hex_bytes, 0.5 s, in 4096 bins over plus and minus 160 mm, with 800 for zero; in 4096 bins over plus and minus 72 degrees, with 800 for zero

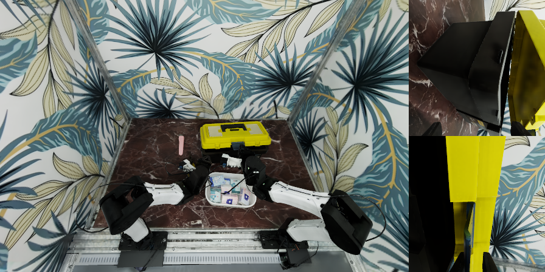R 192 672 468, -7 18 98, -7 -98 17, 14. L 25 753 430, 31 36 88, 13 -93 34, 63. Camera 880, 1 78 63, 100 -2 0

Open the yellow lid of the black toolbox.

7EA9B68387E17EC829DC080080080080080080050D
